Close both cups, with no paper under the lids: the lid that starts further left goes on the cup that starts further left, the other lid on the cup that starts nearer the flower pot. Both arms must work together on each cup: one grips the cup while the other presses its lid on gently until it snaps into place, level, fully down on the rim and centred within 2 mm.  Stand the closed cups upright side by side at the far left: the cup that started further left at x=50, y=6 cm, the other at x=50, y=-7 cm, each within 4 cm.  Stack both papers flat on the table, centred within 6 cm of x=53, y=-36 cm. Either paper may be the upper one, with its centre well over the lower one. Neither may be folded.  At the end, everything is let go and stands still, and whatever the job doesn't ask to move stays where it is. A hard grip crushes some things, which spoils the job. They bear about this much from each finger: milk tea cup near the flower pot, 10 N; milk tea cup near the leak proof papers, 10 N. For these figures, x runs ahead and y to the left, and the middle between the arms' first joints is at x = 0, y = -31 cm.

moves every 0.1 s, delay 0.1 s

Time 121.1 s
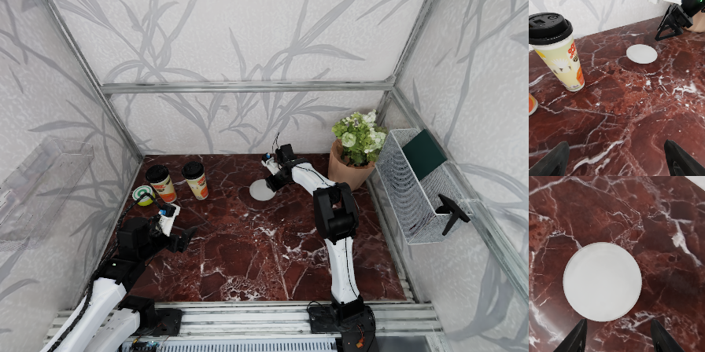C551 R509709406465585540575500566058 L432685344542548577588499452086

R499486501503501503500
R499496501
R500504499
R501506499
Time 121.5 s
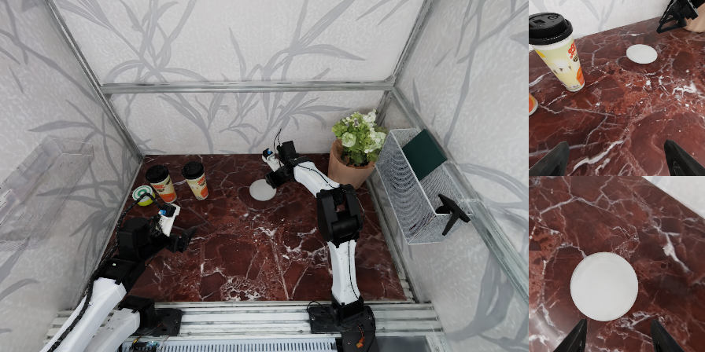C551 R508704407463582543576500565058 L432685344542548577588499452086

R501505499
R500504500
R500504500
R500504500
R500504500
R500504500
R500504500
R500504500
R500504500
R500503500
R500503500
R500503500
R500503500
R500503500
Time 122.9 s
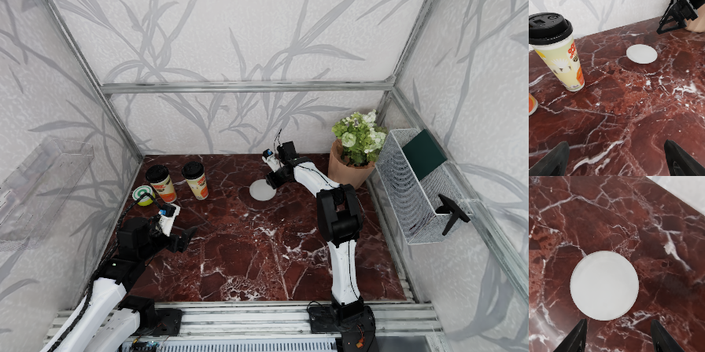C551 R509704407463582543576500565058 L432685344542548577588499452086

hold
hold
hold
hold
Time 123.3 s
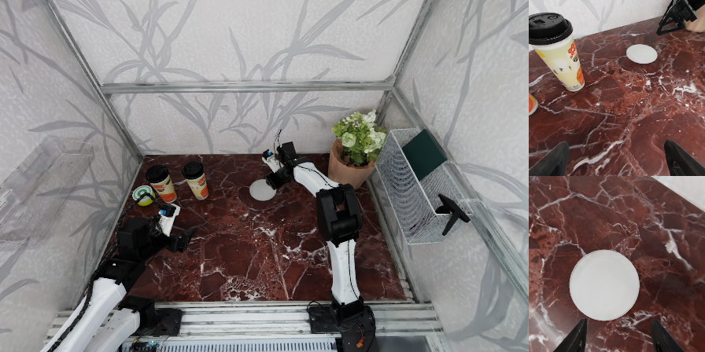C551 R509705407463583543576500565058 L432685344542548577588499452086

done
